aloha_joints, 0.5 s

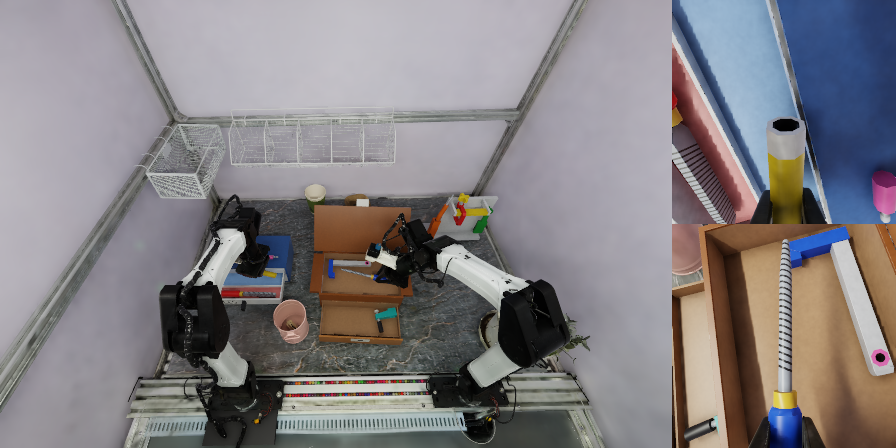R joints 23 92 66 -43 -32 -44, 291 -82 124, 7 61 -79, 96 -26 -12, 17. L joints -2 95 78 -66 -1 -75, 322 295 121, 9 0 -100, 96 -27 9, 15. Camera -115 52 888, 63 0 -77, -1 -100 -1
[-0.027, 1.665, 1.353, -1.159, -0.016, -1.316, 0.17, 0.405, 1.608, 1.146, -0.743, -0.566, -0.763, 0.19]

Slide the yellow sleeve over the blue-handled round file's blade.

[-0.068, 1.514, 1.260, -1.016, 0.062, -0.904, 0.00, 0.416, 1.454, 0.993, -0.540, -0.706, -0.383, 0.00]
